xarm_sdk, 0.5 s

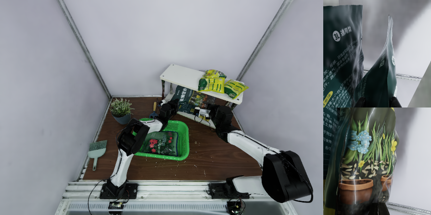R 450 -243 226, 97 4 -23, 23 0 97, 0. L 528 -52 177, 85 -53 -3, 11 11 99, 28. Camera -49 62 792, 65 0 -76, 0 -100 -1
right.set_servo_cartesian([449.6, -243.5, 226.1, 103.2, -0.4, 92.6])
right.set_gripper_position(0)
left.set_servo_cartesian([527.7, -52.0, 177.2, 91.7, 8.8, 58.1])
left.set_gripper_position(254)

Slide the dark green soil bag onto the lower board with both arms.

right.set_servo_cartesian([448.0, -242.1, 213.3, 104.6, 0.3, 93.6])
left.set_servo_cartesian([528.0, -55.5, 184.8, 90.0, 10.0, 57.2])
left.set_gripper_position(0)
